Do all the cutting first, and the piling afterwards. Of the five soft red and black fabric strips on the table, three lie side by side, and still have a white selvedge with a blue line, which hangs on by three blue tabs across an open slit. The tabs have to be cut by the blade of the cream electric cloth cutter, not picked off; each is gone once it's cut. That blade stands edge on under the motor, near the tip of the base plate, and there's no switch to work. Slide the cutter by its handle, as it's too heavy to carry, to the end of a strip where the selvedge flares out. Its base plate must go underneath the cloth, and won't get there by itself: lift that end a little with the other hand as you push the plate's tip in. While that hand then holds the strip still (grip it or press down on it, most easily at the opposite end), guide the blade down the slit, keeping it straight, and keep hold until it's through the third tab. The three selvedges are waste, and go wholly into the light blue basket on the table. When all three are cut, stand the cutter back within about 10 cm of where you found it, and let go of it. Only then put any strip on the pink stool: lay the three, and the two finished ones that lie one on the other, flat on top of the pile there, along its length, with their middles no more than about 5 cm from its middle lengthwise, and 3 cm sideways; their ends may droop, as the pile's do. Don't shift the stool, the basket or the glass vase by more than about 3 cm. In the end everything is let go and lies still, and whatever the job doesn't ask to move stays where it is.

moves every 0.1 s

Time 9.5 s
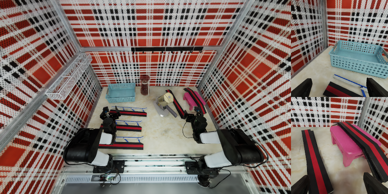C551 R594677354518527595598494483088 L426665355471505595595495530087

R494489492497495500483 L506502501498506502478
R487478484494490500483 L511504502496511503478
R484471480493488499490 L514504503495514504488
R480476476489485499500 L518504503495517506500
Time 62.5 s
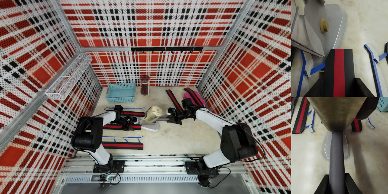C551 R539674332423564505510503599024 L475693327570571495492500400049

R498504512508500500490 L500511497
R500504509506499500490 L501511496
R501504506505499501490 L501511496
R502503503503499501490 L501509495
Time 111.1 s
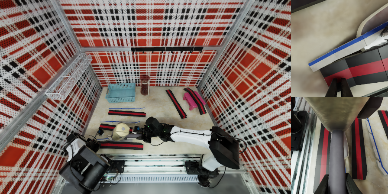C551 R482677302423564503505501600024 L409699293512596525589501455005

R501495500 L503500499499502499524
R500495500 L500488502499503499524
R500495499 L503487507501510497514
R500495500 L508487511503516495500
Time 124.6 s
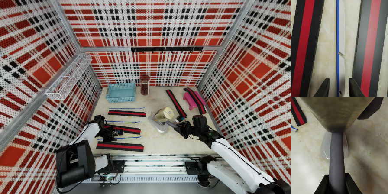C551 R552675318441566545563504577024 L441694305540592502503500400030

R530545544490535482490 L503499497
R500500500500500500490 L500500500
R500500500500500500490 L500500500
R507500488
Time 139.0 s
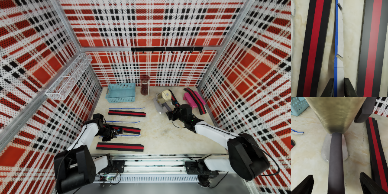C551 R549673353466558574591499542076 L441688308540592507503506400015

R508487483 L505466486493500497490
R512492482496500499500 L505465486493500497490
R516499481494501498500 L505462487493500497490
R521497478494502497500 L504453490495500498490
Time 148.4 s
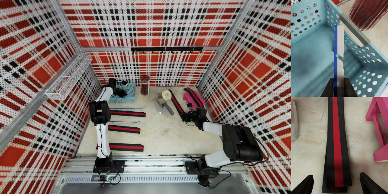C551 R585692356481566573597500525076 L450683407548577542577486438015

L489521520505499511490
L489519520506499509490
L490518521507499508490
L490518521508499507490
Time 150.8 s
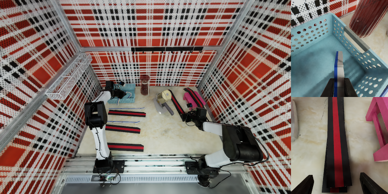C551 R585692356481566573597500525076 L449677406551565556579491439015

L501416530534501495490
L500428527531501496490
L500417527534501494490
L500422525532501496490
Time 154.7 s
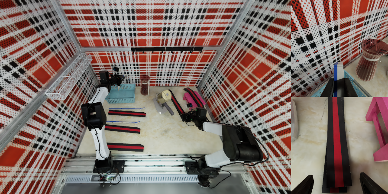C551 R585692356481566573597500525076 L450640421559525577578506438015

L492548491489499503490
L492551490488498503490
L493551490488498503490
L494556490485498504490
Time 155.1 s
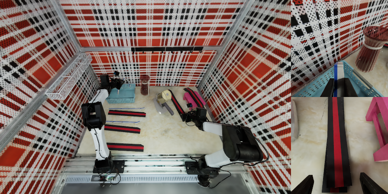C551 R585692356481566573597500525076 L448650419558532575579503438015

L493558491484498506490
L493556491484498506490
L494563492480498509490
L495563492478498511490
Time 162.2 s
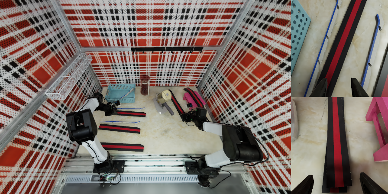C551 R585692356481566573597500525076 L436683356553582520525507403038

L506530454490522497500
L505524464491515496500
L504522466490512497500
L503521466490510497500
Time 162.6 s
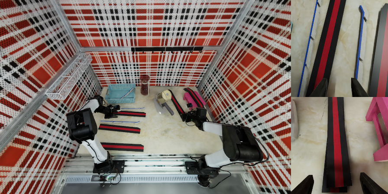C551 R585692356481566573597500525076 L436687351555583512509509401038

L503521467489510497500
L503521467488509497500
L503520468488508497500
L503520468488507497500
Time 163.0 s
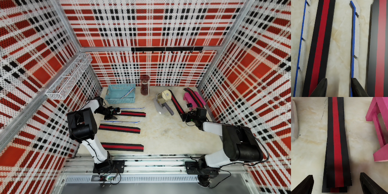C551 R585692356481566573597500525076 L436689348555583508501509400038

L504519468488506497500
L504518469487505497500
L504517471487504496500
L504515474488502496500
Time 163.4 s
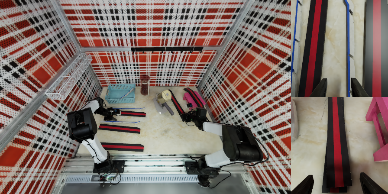C551 R585692356481566573597500525076 L436690346554584505496509400038

L504514475488501496500
L504513476488501496500
L504512477488501496500
L504512477488500496500
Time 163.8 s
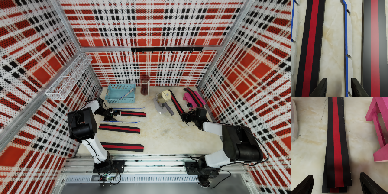C551 R585692356481566573597500525076 L436691344555583503495507400038

L504510479489500497500
L503506485492500498500
L502501492496500499500
L501500497
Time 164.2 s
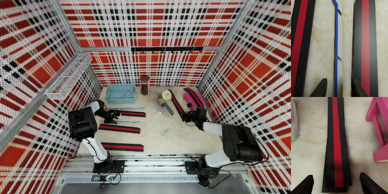C551 R585692356481566573597500525076 L437694340557582496495499400038

hold
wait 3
L500504502
L500508503
L499511503
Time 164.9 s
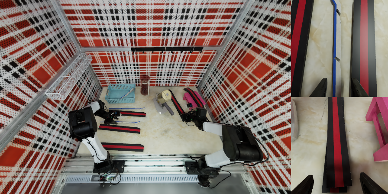C551 R585692356481566573597500525076 L437695339557582495495497400038

L499512504
L499511505
L499511506
L498511506
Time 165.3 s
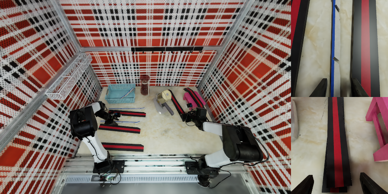C551 R585692356481566573597500525076 L437698339557582494495496400038

L498510506
L498507506
L499504506
L499503506
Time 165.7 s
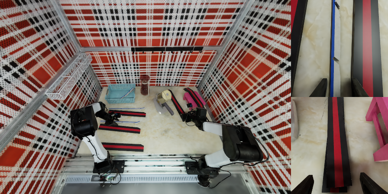C551 R585692356481566573597500525076 L437699339557582494495496400038

L498503506
L498503506
L498503506
L499503506
L499503505
L500501502
hold
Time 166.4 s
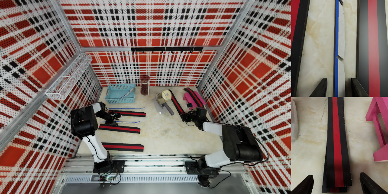C551 R585692356481566573597500525076 L436700341557582497495499400038

L501498499
L501498498
L501498498
L501498498
L501498498
L500498498
L500498499
hold
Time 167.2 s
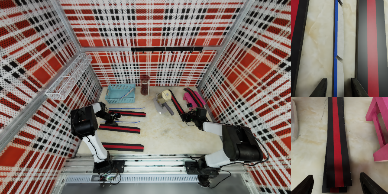C551 R585692356481566573597500525076 L437700340557582496495498400038

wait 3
L500499502
L500499502
L499499502
L499499502
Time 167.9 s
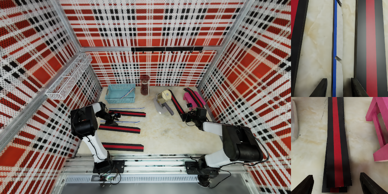C551 R585692356481566573597500525076 L437700340557582496495498400038

L499499502501500500462
L500500501501501500462
L500500501500501500484
L500500500500500500486
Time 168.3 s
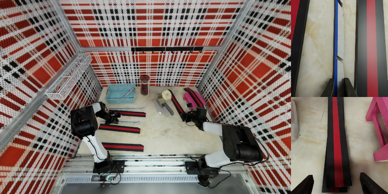C551 R585692356481566573597500525076 L436700340557582496495498400015

L500500500500500500486
L500501499500500500486
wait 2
L501486499
L501472499
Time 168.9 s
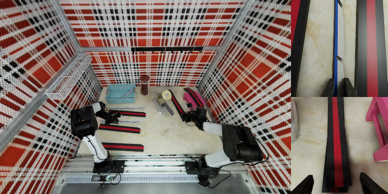C551 R585692356481566573597500525076 L436699340557582495495498400015

L500449500
L499430501
L500419500
L502418494
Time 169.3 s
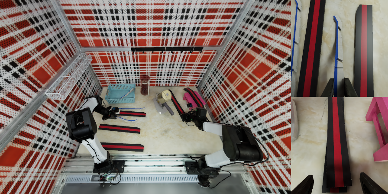C551 R585692356481566573597500525076 L435680344556583499495502400015

L504421490500500500490
L505422487503500500490
L506424494508496497490
L507425502513491494490
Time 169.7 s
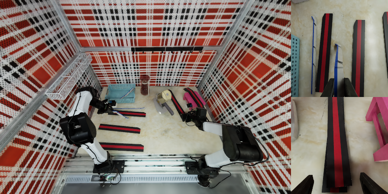C551 R585692356481566573597500525076 L435658344555584505496508400015

L510439513511486487490
L511451522508482481490
L512462528502481476490
L513468533498481474490
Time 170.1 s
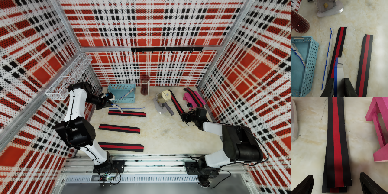C551 R585692356481566573597500525076 L437644350563575520513515402015

L512472537495480474490
L511475537493480473490
L511474538497479475490
L510471541502479476490
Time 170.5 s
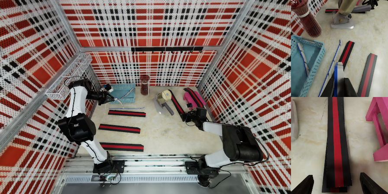C551 R585692356481566573597500525076 L440639359573562528535502406015

L509472547506479478490
L509473551509480480490
L509470545511485485490
L507468547514488488490
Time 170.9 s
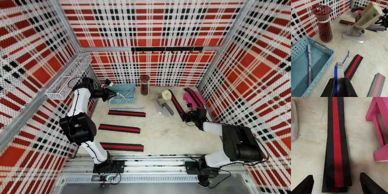C551 R585692356481566573597500525076 L442639371575551542553493415015

L505468550514490491490
L504473553514490492490
L503479542512493493490
L501485545511494494490
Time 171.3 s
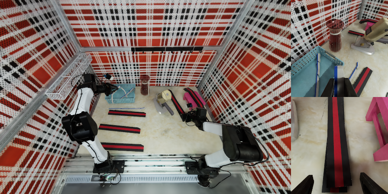C551 R585692356481566573597500525076 L443635383573543552560494420015

L500488549510493495490
L501488555511492495490
L501486545511494497490
L500482545512493498490
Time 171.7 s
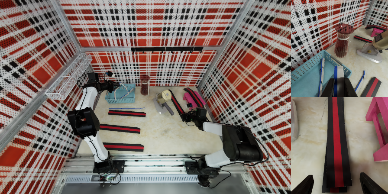C551 R585692356481566573597500525076 L444637395572539557565491424015

L498479549513492498490
L498479556514491498490
L499483545512493499490
L499497538510494500490
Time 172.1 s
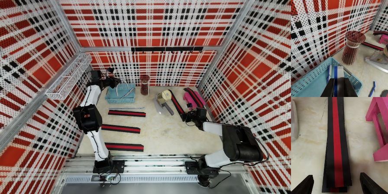C551 R585692356481566573597500525076 L445637407569535563569492428015

L498507533508494501490
L498511533509494502490
L498520526507496504490
L498524519506497506490
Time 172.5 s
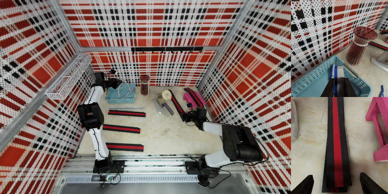C551 R585692356481566573597500525076 L445646413566537565572490432015

L498528513506499507490
L498521510506499506490
L499528509505500507490
L499532509503500508490
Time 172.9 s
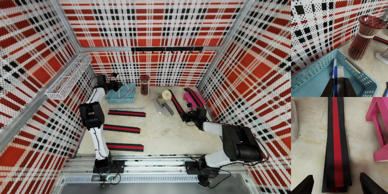C551 R585692356481566573597500525076 L444655413564542564573491433015

L499538508502501509490
L497543506498501512490
L496546503494501515490
L495538502494501514490
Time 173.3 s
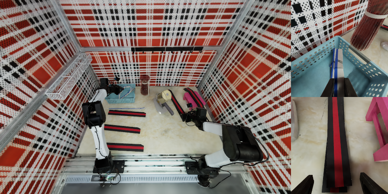C551 R585692356481566573597500525076 L444670413561553560573492433015

L495529503494501515490
L494522502494501515490
L493521501493501515490
L494519500495500511490
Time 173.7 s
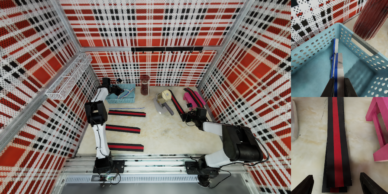C551 R585692356481566573597500525076 L443675412555564554573495432015

L494521499494500510490
L494521499494500509490
L493521500494500509490
L494522499494500508490
